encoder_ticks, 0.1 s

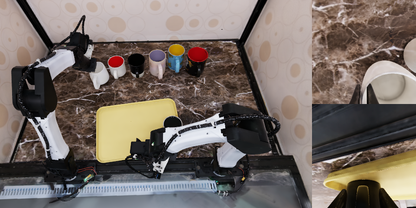R joints 85 91 51 -58 24 -72, 85 -91 41, 39 -16 -91, 35 94 -1, 46. L joints -5 115 87 -33 -6 7, 491 276 82, 49 5 -87, -14 -98 -14, 8. Camera -167 -45 821, 51 -1 -86, -3 -100 -1
3020,3085,2626,1391,2322,1225,46,1987,3354,3036,1672,1984,2124,8

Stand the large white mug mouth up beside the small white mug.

3020,3085,2626,1391,2323,1224,41,1987,3350,3035,1672,1989,2124,0
